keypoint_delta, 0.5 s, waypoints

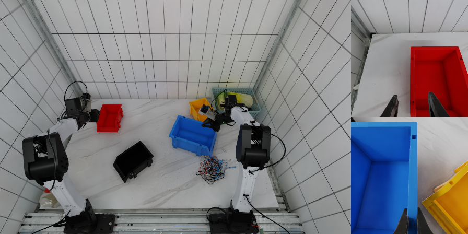R 161 776 574, -68 70 22, 33 3 94, 12. L -451 747 630, 0 64 77, 100 1 0, 40. Camera 878, 0 78 63, 100 0 0

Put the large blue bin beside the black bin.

R501482499505503512498502490 L501495496505499501496500502
